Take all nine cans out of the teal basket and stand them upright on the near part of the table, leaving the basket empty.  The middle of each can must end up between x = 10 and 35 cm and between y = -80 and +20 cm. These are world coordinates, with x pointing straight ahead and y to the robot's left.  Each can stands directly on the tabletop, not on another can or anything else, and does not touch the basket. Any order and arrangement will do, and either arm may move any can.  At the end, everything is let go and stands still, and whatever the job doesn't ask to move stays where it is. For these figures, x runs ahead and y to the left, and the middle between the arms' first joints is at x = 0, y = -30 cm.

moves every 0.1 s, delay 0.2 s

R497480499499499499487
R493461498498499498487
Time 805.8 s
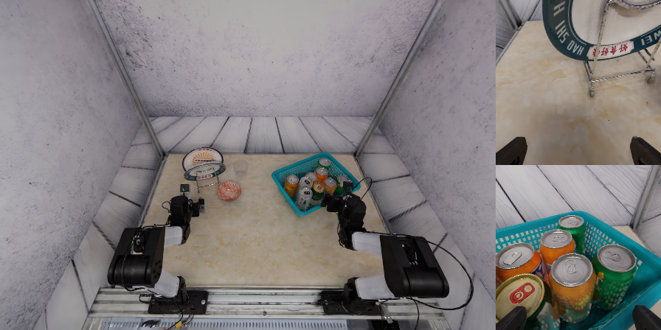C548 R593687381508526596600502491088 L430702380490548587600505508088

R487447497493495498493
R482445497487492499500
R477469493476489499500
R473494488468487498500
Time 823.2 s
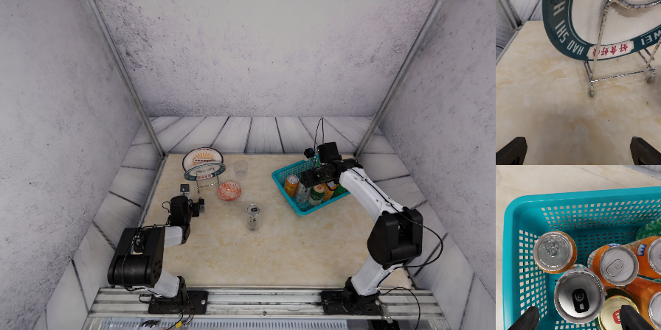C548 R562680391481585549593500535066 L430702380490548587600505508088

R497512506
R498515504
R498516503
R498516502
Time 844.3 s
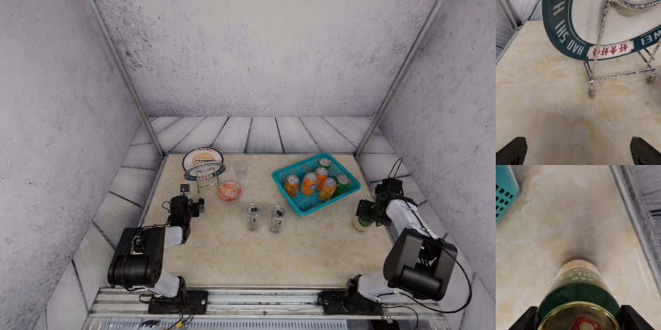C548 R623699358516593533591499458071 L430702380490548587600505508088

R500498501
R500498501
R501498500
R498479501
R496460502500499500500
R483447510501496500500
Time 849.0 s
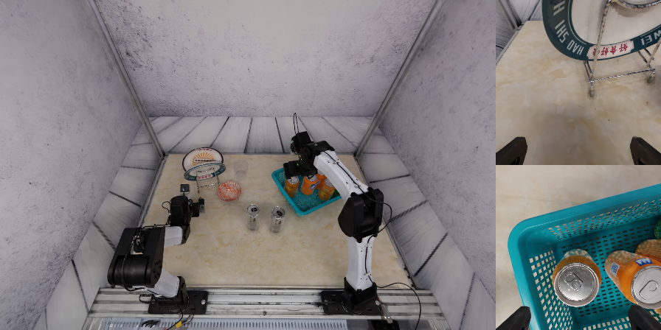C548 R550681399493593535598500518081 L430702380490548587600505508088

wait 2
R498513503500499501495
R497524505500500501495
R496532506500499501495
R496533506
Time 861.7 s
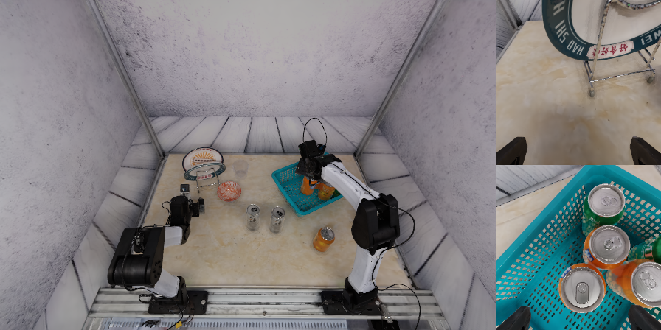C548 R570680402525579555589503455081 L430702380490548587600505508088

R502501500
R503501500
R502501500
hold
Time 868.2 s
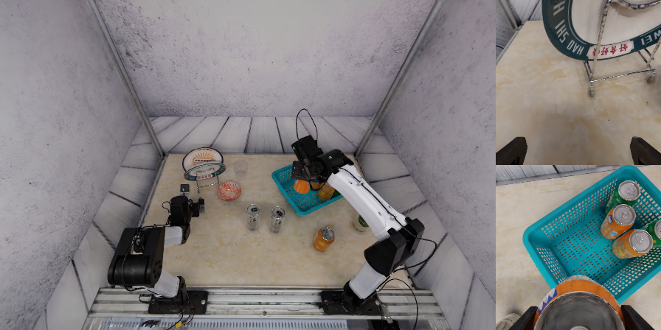C548 R551655376509582556599499485066 L430702380490548587600505508088

R481480464507492503500
R483480465508492503500
R483481465508493503500
R484482465508493503500
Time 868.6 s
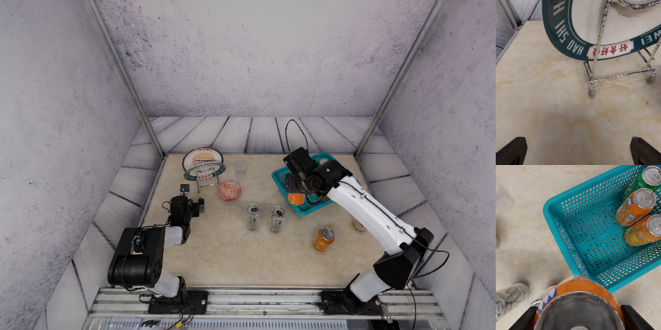C548 R542655363501583556600499498066 L430702380490548587600505508088

R484482467508494503500
R485483468507494503500
R485483468507495503500
R486484469507495503500
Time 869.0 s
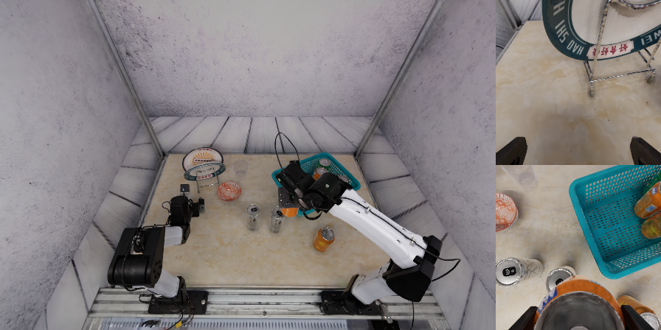C548 R534654350494583556599500510066 L430702380490548587600505508088

R488493471507495503500
R489503473507495503500
R492506480507497504500
R494512493508497506500
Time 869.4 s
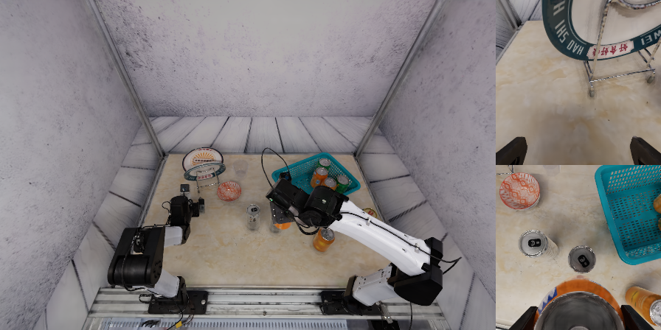C548 R528657338489584554598499521066 L430702380490548587600505508088

R495516505509497508500
R497518510510496508500
R494519511509495508500
R490519512509494509500
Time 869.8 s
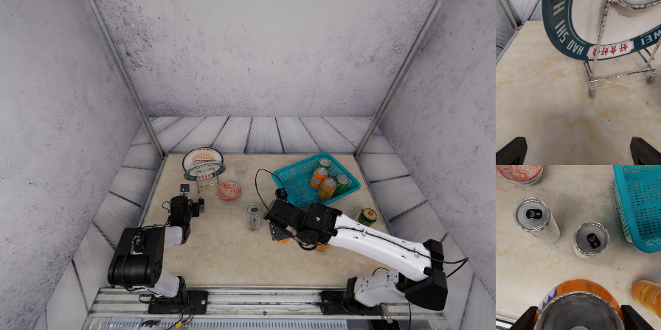C548 R528669333489585552596496526066 L430702380490548587600505508088

R487519511509493510500
R486520510508493510500
R485519511508493511500
R485516512508494511500
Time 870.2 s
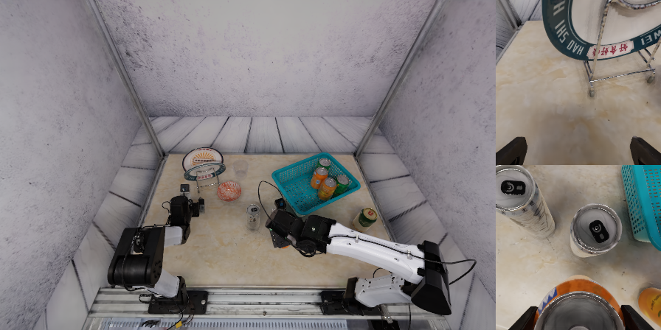C548 R529684333487585552595495531066 L430702380490548587600505508088

R485503512509496511500
R484498511509497511500
R483496512509498511500
R486500511508499510500
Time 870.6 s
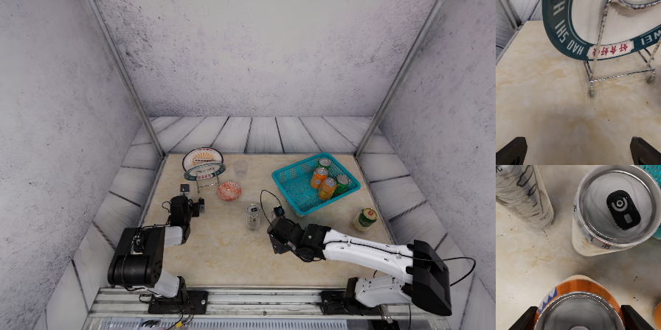C548 R528693333484584552594497535066 L430702380490548587600505508088

R488500509507499508500
R489499509506499507500
R488498509506499507500
R489497509506499506500
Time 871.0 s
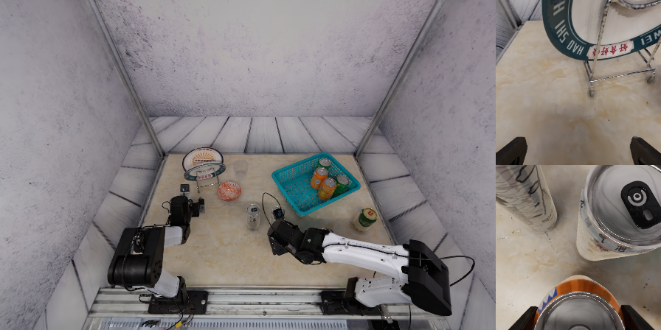C548 R528697334481583553594499535066 L430702380490548587600505508088

R490497509505500506500
R490497509505500506500
R492500507505500505500
R494501506504500504500
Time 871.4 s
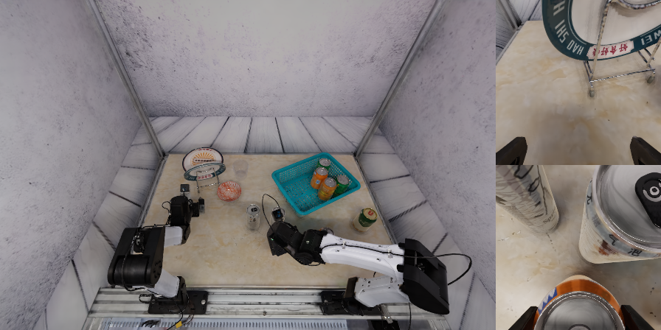C548 R526699334479582554593500535066 L430702380490548587600505508088

R496500505503500503500
R498500504503499502500
R498500503
R499500503
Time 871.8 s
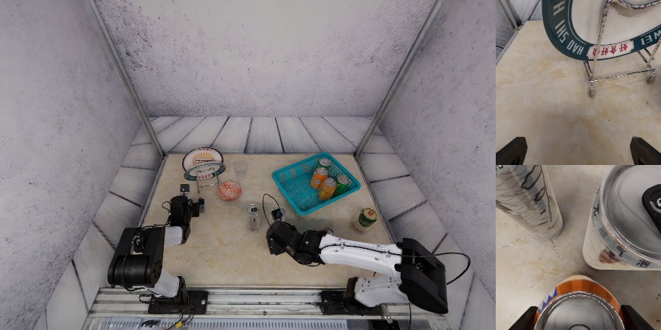C548 R525699335478580556594502535066 L430702380490548587600505508088

R499500502
hold
hold
hold
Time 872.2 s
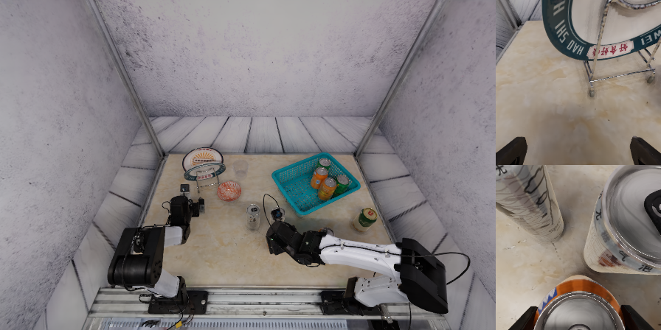C548 R525699336476579557593502536066 L430702380490548587600505508088

hold
hold
R501500500499501500517
R501500500499501500517
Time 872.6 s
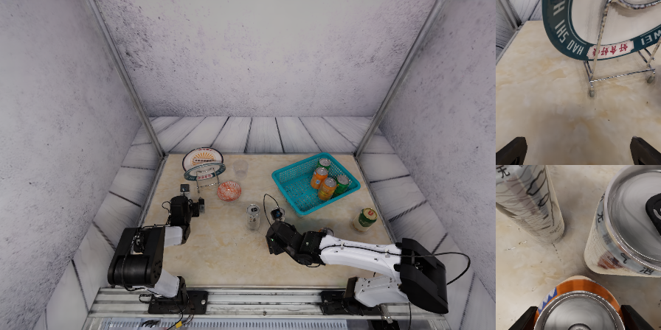C548 R524699336476578557593502536066 L430702380490548587600505508088

R501500500499501500511
hold
hold
hold
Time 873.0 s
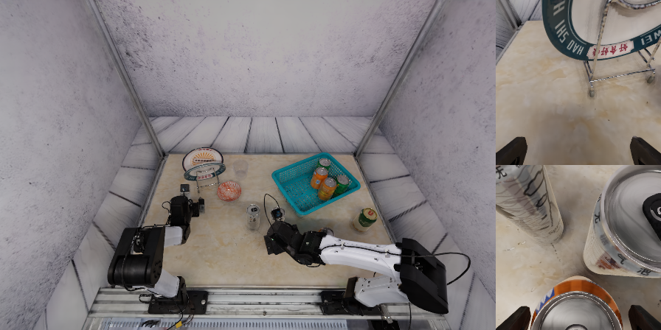C548 R525699336476578557593502536082 L430702380490548587600505508088

R503482500
R505464502
R512447510500504500495
R518438517500507500495
R529454521498510498495
R535472520495510495500
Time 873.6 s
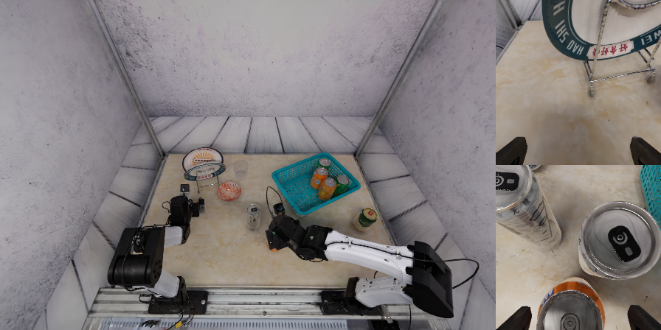C548 R527685340477577559595504531077 L430702380490548587600505508088

R535486516494508494500
R533491517494508495500
R531492521495509497500
R528494522496509498500
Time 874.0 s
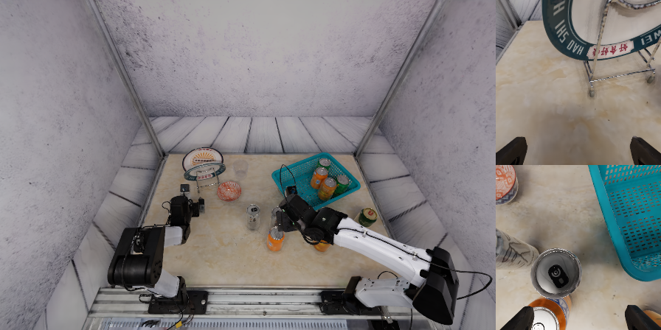C548 R538678348488580559599503517076 L430702380490548587600505508088

R527496524496510498500
R527498525495510498500
R526498526496510499500
R527498527496511499500
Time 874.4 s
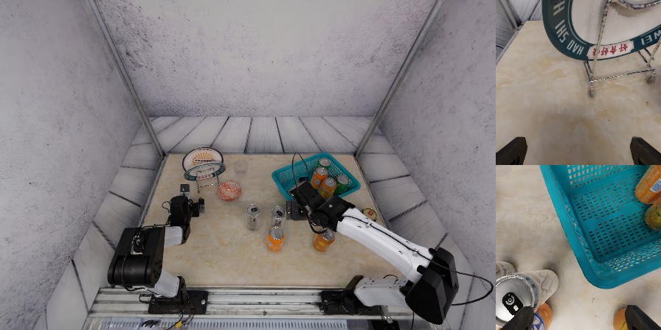C548 R549677357497582557600502501076 L430702380490548587600505508088

R527497527496511499500
R525497526496511500500
R526497527496511500500
R527498526496512501500
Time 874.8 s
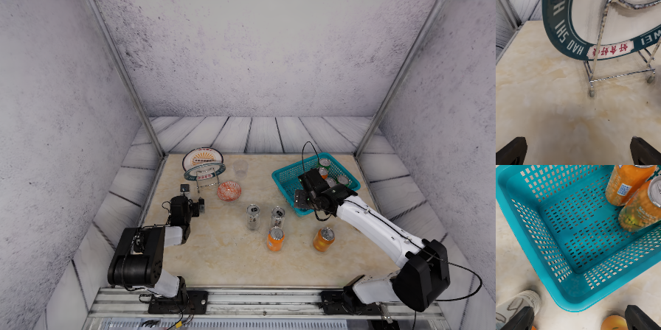C548 R560677366506584553599502485076 L430702380490548587600505508088

R526498526496512501500
R527499526496512501500
R528499527496512501500
R527499526496511501500
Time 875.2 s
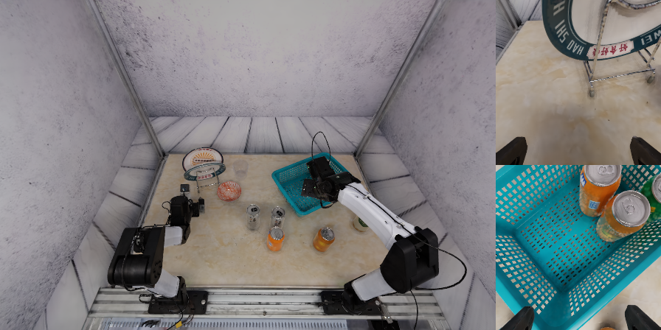C548 R570677375513586549596502471076 L430702380490548587600505508088

R528500526496510501500
R526501525496509502500
R524502523496508502500
R516502516497506501500
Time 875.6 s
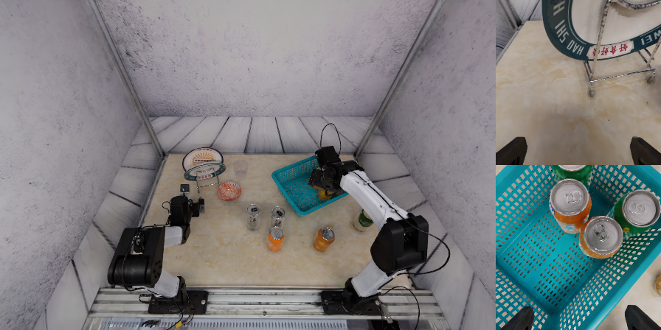C548 R580676385519588544591502458076 L430702380490548587600505508088

R512504512497504501500
R509505510498502501500
R510506512498502501500
R510506511
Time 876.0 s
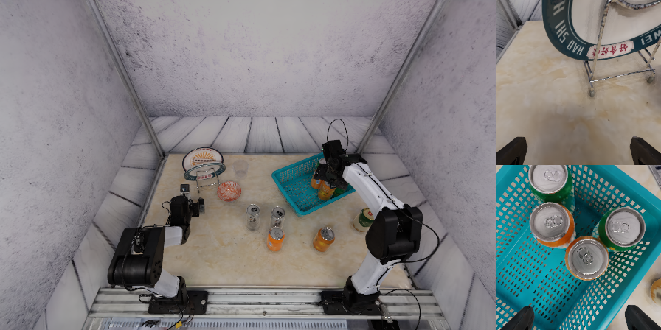C548 R586677389521589541588502452076 L430702380490548587600505508088

R507505511
R504503510499500500500
R503502510
R504502511
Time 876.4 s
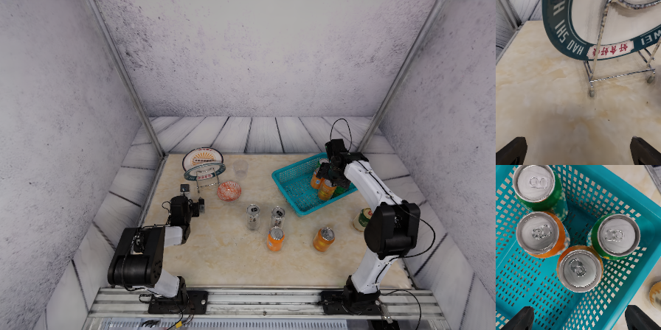C548 R589679391521589539586502449076 L430702380490548587600505508088

R505503509499500500500
R504503509
R501502507
R499501505
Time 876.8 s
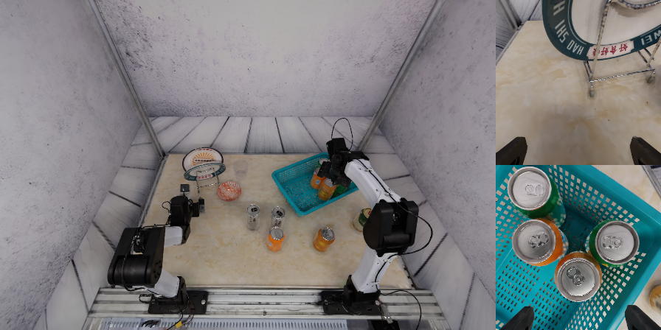C548 R591680394522589539585502448076 L430702380490548587600505508088

R499500504
R499500504
R499500504
R499501503
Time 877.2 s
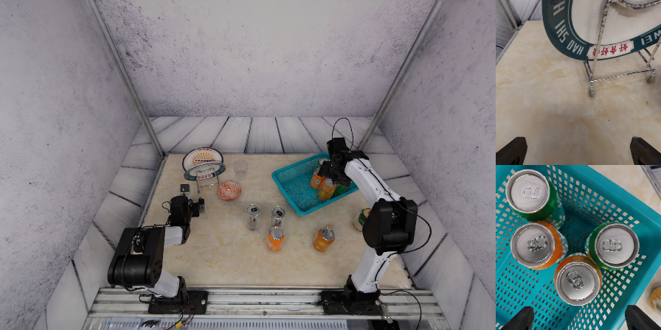C548 R591680394522589539585502448075 L430702380490548587600505508088

hold
hold
hold
hold
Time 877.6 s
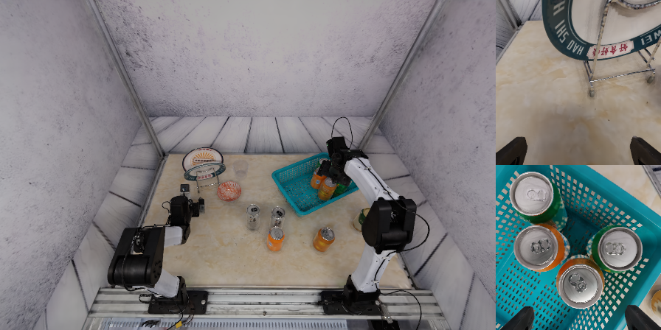C548 R591680395521590539586502449075 L430702380490548587600505508088

hold
R502514502
R503525504
R503533505
R503535504
R501524505
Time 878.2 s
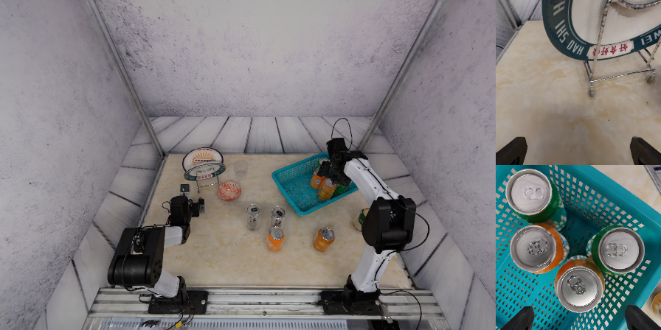C548 R592685395522590538586501449075 L430702380490548587600505508088

R501517506503500500500
R500514506503500500500
R500516504
R501517502
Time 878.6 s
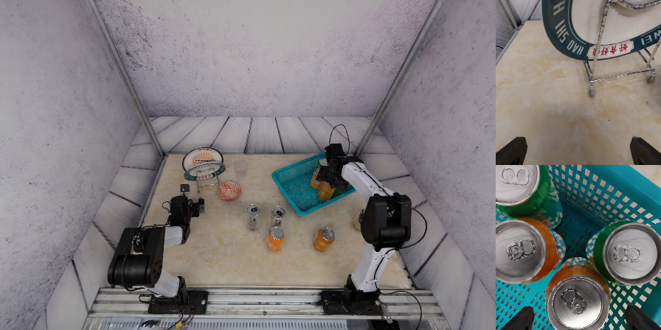C548 R592691396522590538586501449075 L430702380490548587600505508088

R501516501
R501515500
R500515500
R500515500
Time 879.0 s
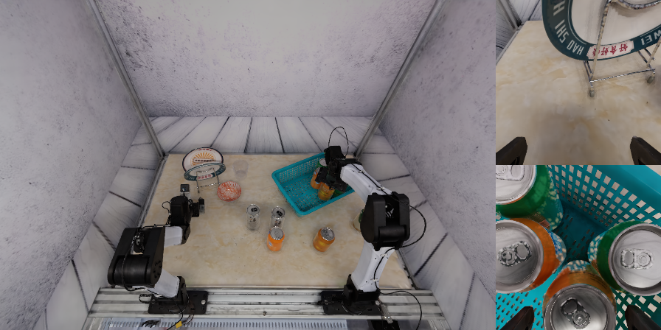C548 R592694397522590538586501449075 L430702380490548587600505508088

R500513500
R500510500
R500507500
R500507499
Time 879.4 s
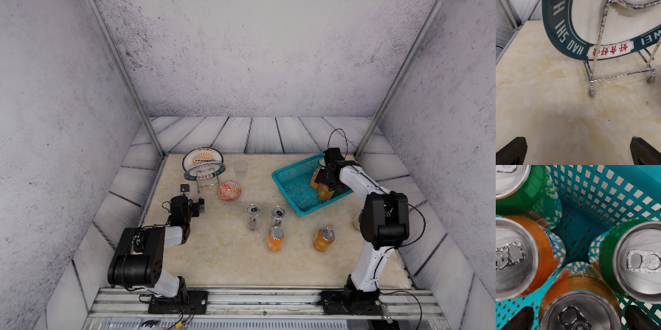C548 R592696397522590538586501449075 L430702380490548587600505508088

R500507499
R500506498
R500503499
hold
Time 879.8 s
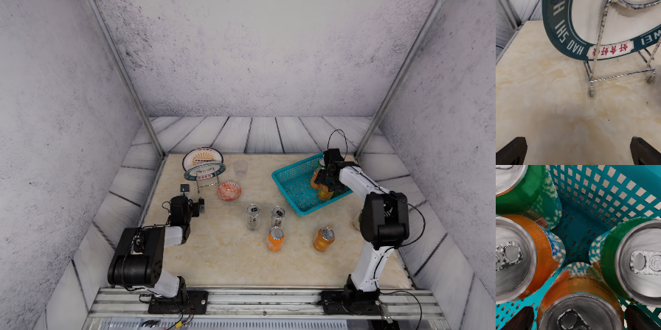C548 R592697397522590538586501449075 L430702380490548587600505508088

hold
hold
hold
R500500500500500500495
